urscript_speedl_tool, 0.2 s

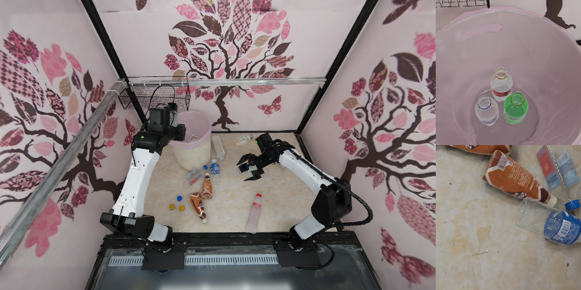R 120 694 406, -67 74 -3, -39 -32 86, 80. L -180 507 520, 15 58 80, 99 -3 -16, 39. Camera 897, -1 77 64, 100 1 0

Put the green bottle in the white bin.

speedl(in_tool([0.000, 0.000, 0.000, 0.00, 0.00, 0.00]), a=5) # right
rq_move(24) # right
speedl(in_tool([-0.001, -0.001, -0.001, 0.00, 0.00, 0.00]), a=5) # left
rq_move(140) # left
